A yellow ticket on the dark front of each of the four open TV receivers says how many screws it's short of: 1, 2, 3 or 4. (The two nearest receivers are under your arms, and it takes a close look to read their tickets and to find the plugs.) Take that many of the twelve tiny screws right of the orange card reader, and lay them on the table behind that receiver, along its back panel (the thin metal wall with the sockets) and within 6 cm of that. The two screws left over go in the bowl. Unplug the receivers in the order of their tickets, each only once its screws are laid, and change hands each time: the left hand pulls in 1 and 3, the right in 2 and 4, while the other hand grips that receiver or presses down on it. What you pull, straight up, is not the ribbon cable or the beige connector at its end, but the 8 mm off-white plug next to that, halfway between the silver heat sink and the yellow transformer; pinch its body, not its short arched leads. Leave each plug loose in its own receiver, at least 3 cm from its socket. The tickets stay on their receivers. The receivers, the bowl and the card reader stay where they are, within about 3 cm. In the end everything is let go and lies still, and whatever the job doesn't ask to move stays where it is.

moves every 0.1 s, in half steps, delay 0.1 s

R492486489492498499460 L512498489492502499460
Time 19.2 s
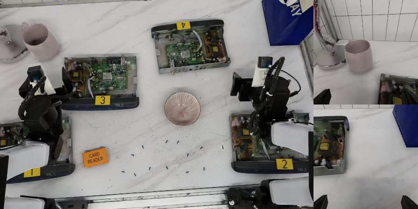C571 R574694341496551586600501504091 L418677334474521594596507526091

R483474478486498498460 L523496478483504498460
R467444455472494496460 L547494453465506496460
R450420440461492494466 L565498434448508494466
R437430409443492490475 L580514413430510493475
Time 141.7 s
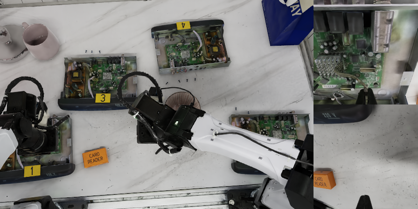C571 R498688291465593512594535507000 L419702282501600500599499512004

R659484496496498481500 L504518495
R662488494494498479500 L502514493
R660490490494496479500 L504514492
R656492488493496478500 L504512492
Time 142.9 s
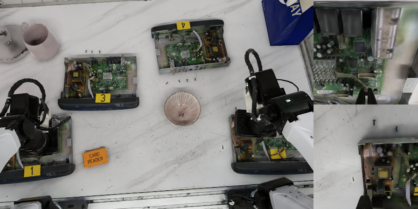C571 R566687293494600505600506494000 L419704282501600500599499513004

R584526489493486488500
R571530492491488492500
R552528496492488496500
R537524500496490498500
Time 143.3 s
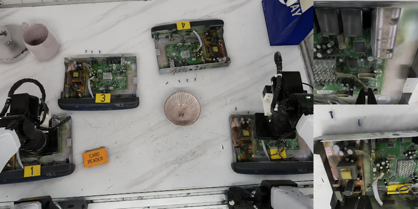C571 R578692290499600498600501495000 L419704282501600500599499513004

R521514504500490500500
R515508504503492500500
R510504503
R506500501
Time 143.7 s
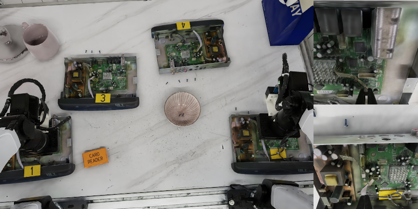C571 R581694291499600497600501498000 L419704282501600500599499513004

hold
hold
hold
R498510504502498499516 L499500498500502500514
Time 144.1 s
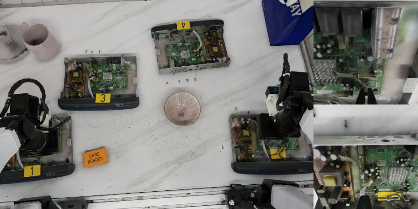C571 R581694291499600498600501499000 L419704282501600500599499513004

R493522508503496500516 L499500498500502500512
R493528508503496500512 L500500500500502500509
R493528508
R494520509 L498480501
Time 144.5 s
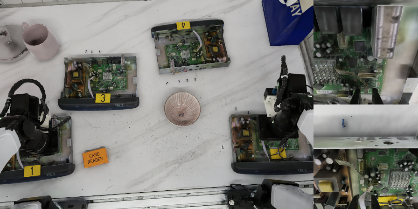C571 R581698291499600497600501500016 L419704281501600499599499513015

R494514509 L500458503
R496508508 L514440505507502500500
R496504505 L528424511514504499500
R495500504 L554418509523508500500
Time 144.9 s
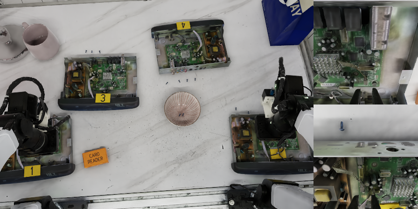C571 R581700292499600499600501500016 L421698282501600502599499511015

R497500502 L574418505526508498500
R496500501 L592428506526506491500
R496500501 L602438509522502483500
R496500501 L610456513518500477500
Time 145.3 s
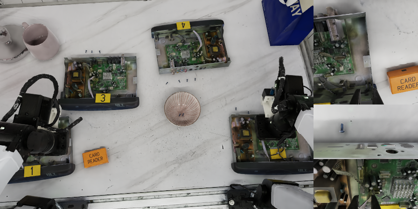C571 R581700292499600499600501500016 L435688283504599515600496499015

L616468516518498474500
L626476521520498470500
L634476530525498466500
L641480535525498464500
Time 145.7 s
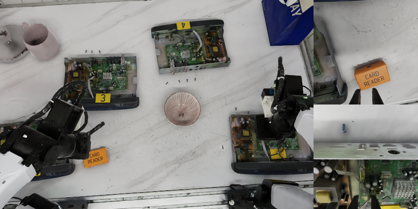C571 R581700292499600499600501501016 L453686282515597520599487492015

L645482537527500462500
L647484537527500462500
L647482537527500462500
L646482536527500462500
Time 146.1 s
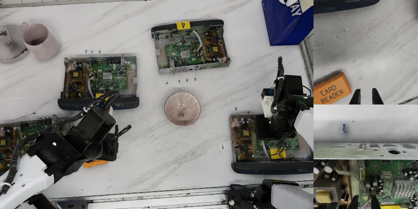C571 R581700292499600499600501501016 L474687283530592526595474484015

L644478540529500461500
L645474541530502460500
L648468544530502460500
L652462544531502457500
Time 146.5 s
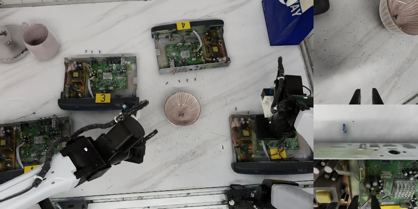C571 R581700292499600499600501501016 L493690284541586531591465476015

L658454544532504456500
L663446545533504453500
L665442544533506453500
L668442542533506451500
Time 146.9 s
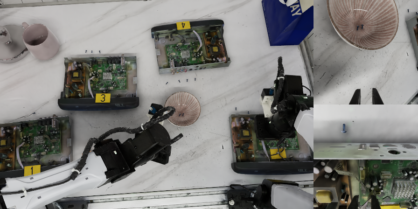C571 R581700292499600499600501501016 L513691287554577535584457467015

L670442541533506451500
L673444538531508452500
L675442537531508452500
L668446535530510450500
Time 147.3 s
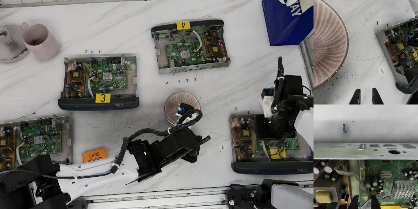C571 R581700292499600499600501501016 L536692290566564539575448458015

L659454529529510451500
L635462524523512453500
L616464518515514454500
L590460513512514459500
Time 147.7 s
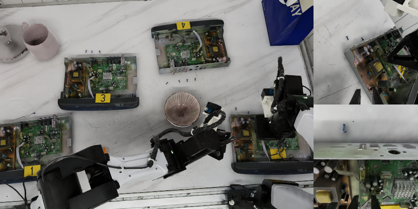C571 R581700292499600499600501501016 L555695293576551540564442451015

L576456508510514463500
L558454507509510468500
L546454508508508474500
L535456507507506480500
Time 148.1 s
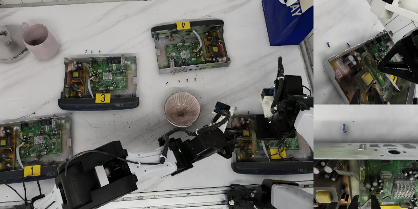C571 R581700292499600499600501501016 L562696294582543536557437447015

L529458508506504481500
L525462506507504482500
L523464508508502484500
L522468506506502485500
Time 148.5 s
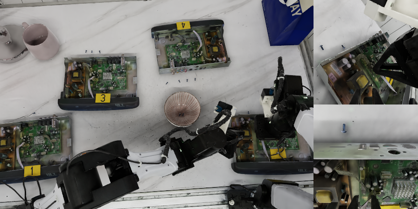C571 R581700292499600499600501501016 L563694293584542536555436446015

L520468507506502485500
L518472507506502488500
L512478503504502492500
L508486501
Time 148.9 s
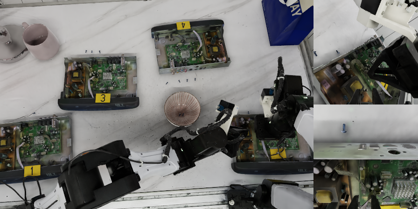C571 R581700292499600499600501501016 L566691294586536536551434445015

L503496500
hold
L497504500
L497504500
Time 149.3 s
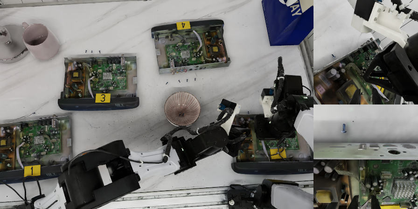C571 R581700292499600499600501501016 L566690294586535536550434444015

L497504500
L499504498
L499504498
L497504500
L497504500
L497504500
L499504498
L497504500
L497504500
L497504500
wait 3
R497504500 L505510504500500500485
R497508500 L512520506500498500485
R497510500 L518528507
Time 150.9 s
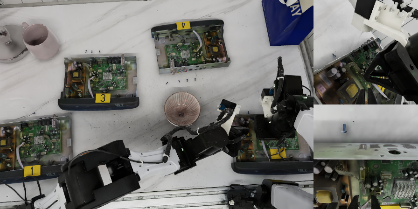C571 R580700292499600499600501502016 L566692294586536536551434444000

R498512501 L522528509
R500512503 L517518510
R500512503 L514510509502498493500
R500506503 L510510507502500493500
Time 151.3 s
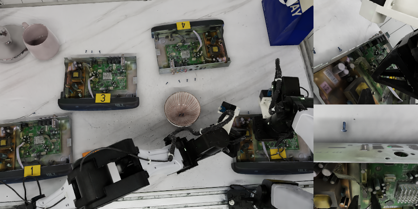C571 R580702292499600498600501502016 L567699295585540535553435445000

R501502504 L506514505501500494500
R501500504 L498530501498500501500
L493544498496500508500
L488556494494500512500
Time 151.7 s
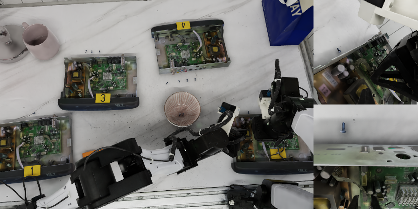C571 R580702292499600499600501502016 L568699295586536536551434444000

L488556494494500512500
L484564492492500516500
L481570492492500519500
L480576490491500522500
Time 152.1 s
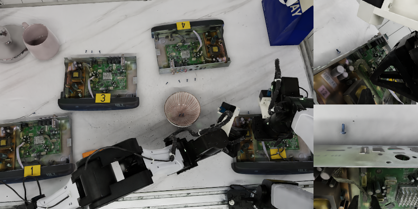C571 R580702292499600499600501501016 L568699295586535536550434444000

L477582490491500522500
L476588488490500523500
L473592488489500526500
L472596489488500527500
L472596489488500527500
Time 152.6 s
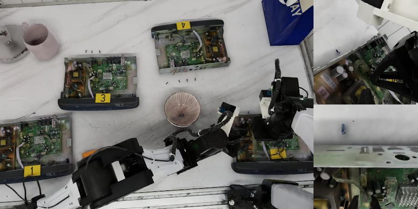C571 R580702292499600499600501501016 L568699295587535536550434444000

L470596487488500527500
L472596486489500528500
L472596486489500528500
L472596486489500528500
L470596487489500528500
L470596487489500528500
L470596490489500528500
R500500500500500500485 L470596487489500528500
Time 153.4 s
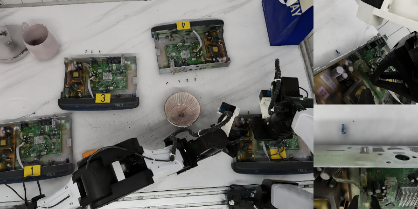C571 R580702292499600499600501501016 L568699295587534536550434444000

R500500500500500500485 L470596487489500528500
L470596487489500528500
L470596487489500528500
L470596487489500528500
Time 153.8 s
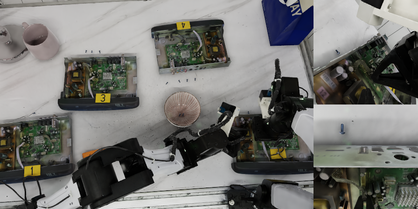C571 R580702292500600499600500501004 L569699295587534536549434444000

L470596487489500528500
L470596487489500528500
L470596487489500528500
L470596487489500528500
L470596487489500528500
L470596487489500528500
L470596490489500528500
L470596487489500528500
L470596487489500528500
R498498501 L452634479483500540500
R498494501 L432672473478500551500
R500488500 L415706463474500562500
R500480500 L397744455469500573500
R500472500 L397742455469500573500
R498464501 L397740455468500574500
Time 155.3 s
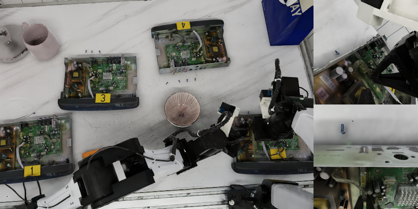C571 R580702292500600499600500501004 L569698295587532536548433443000

R498464501 L395740453467500577500
R499470498 L395740453467500577500
R498482494 L395740453467500577500
R499486496 L394740454467500577500
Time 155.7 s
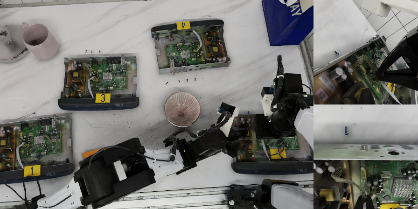C571 R580698292500600498600500501004 L569698295588532536548433443000

R499488498 L394740454467500577500
R500488500 L394740454467500577500
R500488503 L395740453467500577500
R500488503 L395740453467500577500
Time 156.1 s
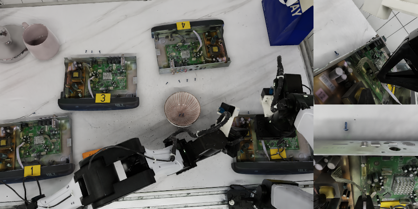C571 R580698292500600498600500501004 L569698295588531536548433443000

R500490503 L395740453467500577500
R500494503 L394740454467500577500
L394740454467500577500
L394740454467500577500
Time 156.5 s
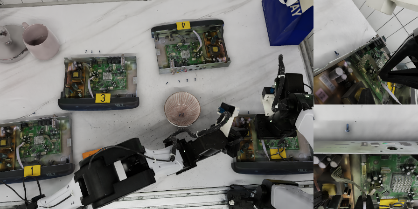C571 R580697292500600499600500501004 L569698295588531536548433443000

L395740453467500577500
L395740453469500578500
L422680466476500558500
L447618479484500539500
L473558490493500520500
L498500501500500503500
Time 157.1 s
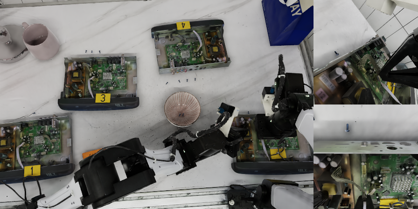C571 R580697292500600499600500501004 L569698295588531536547433443000

R506492498 L490484497
R512486496 L481472492
R536486488 L469462496497498510500
R559488479 L461450504500494513500
R577494470 L453432517502490516500
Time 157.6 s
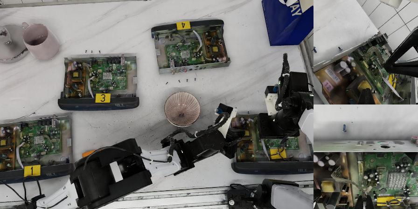C571 R584695292499600500600501498004 L565698294586537536551435444000

R582498466497492500497 L442422529502486519500
R578500467497488500497 L421426541499482526500
R572502469497484500497 L406438548497480530500
R561506475497484500497 L387460549490480533500
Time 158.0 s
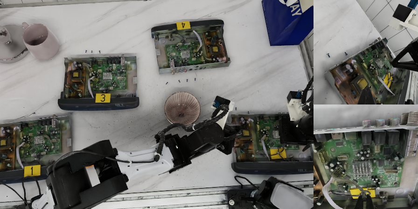C571 R598694287499600500600501494004 L557686298581544540559439447000

R552510479497484500497 L376480548486482535500
R535522487497486500497 L364496549482484536500
R525532494499488498497 L362502546479488536500
R514538499499490498497 L363504540476490535500
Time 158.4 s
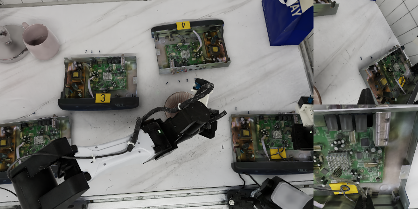C571 R604696285499600499600501498004 L538683308568559544573446458000

R508544494497492500497 L365504533475492534500
R504540492 L366504528475492534500
R504536492 L369498528476494531500
R504528492 L373490530477494530500
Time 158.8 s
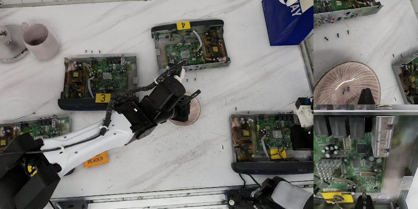C571 R604700285499600499600501501004 L517686316553575540585456471000

R503524490 L376480535479494528500
R502520489 L376476535480494527500
R502518489 L374476532479494528500
R500516487 L370482530477494530500
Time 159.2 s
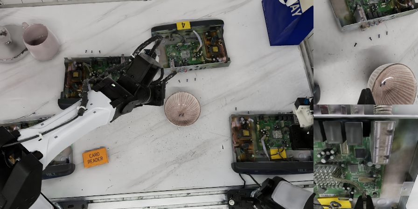C571 R605701286499600500600501501004 L497685324539585535592465481000

R499516486 L369486528476494531500
R499516486 L366496528474494532500
R500512487 L364510524468494534500
R502506493 L356518525466494535500
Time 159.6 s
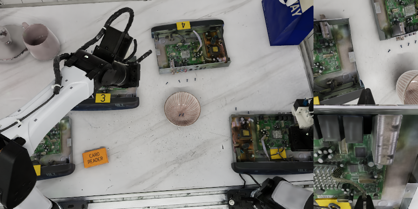C571 R605703285499600498600501501004 L477682333526592529596476490000

R503502498 L353520527467494537500
L360528522467494537500
L369536515466494535500
L392548506466494528500
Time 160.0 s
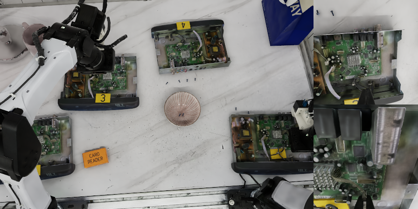C571 R605703284499600498600501502004 L457685342512598518599489498000

L410552500464494522500
L432546493469496516500
L450536490474498512500
L465520483482498509500
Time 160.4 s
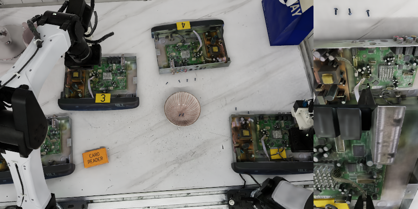C571 R605703284499600498600501502004 L446694345504600505600496502000

L476508485488498507500
L482500486490498507500
L484498489492498506500
L486500491492498506500
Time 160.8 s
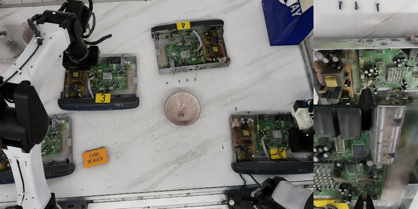C571 R605703284499600498600501502004 L444695344503600502600497502000

L486502488494498505500
L486502488494498505500
L486500488494498505500
L490500490495500504500
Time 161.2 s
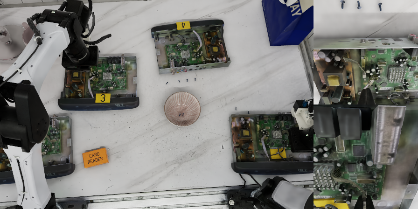C571 R605703284499600498600501502004 L443695344502600500600498503000

L495500494
hold
hold
hold
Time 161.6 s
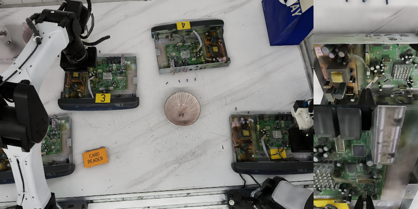C571 R605703284499600498600501502004 L442695343501600499600499502000

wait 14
R499500498500500500514 L502510503500500500516
R499500498500500500512 L505520504500500500516
R499500498500500500510 L505528504500500500513
L504532502
R500480500 L503532498
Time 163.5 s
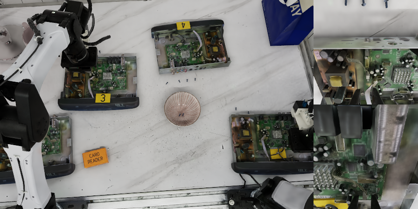C571 R605703284499600497600501502015 L443697344501600500600499502016

R501460502 L502532493
R501434504504500499500 L501526492
R506414511512500499500 L498520491
R491398514517502500500 L498516491
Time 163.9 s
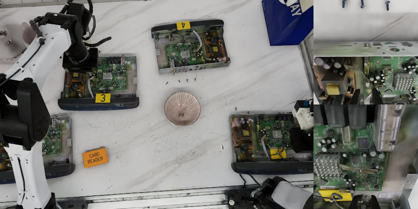C571 R605697284499600498600501501015 L443699344501600501600499502016

R474390515520502503500 L500516490
R435400526517500512500 L500514490
R405412536514498519500 L500514487
R379446542509498526500 L500512490
